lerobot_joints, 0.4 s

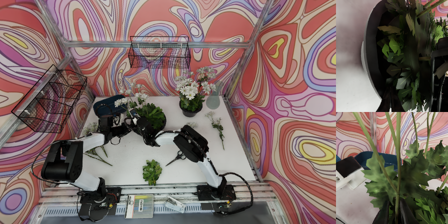R joints 55 127 81 36 19 -3, 408 164 149, 81 56 -17, 58 -81 11, 12. L joints -5 88 39 8 36 -33, 364 175 90, 55 -64 -54, -5 -67 74, 4. Camera -145 -34 857, 64 -2 -77, -2 -100 1
{"right_j1.pos": 54.7, "right_j2.pos": 126.7, "right_j3.pos": 80.6, "right_j4.pos": 36.2, "right_j5.pos": 19.2, "right_j6.pos": -2.6, "right_grip.pos": 13, "left_j1.pos": -4.9, "left_j2.pos": 87.8, "left_j3.pos": 38.7, "left_j4.pos": 7.6, "left_j5.pos": 36.4, "left_j6.pos": -32.9, "left_grip.pos": 4}

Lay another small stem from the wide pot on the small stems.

{"right_j1.pos": 54.7, "right_j2.pos": 126.7, "right_j3.pos": 80.6, "right_j4.pos": 36.2, "right_j5.pos": 19.2, "right_j6.pos": -2.6, "right_grip.pos": 4, "left_j1.pos": -4.9, "left_j2.pos": 88.5, "left_j3.pos": 37.9, "left_j4.pos": 4.1, "left_j5.pos": 35.2, "left_j6.pos": -33.1, "left_grip.pos": 3}
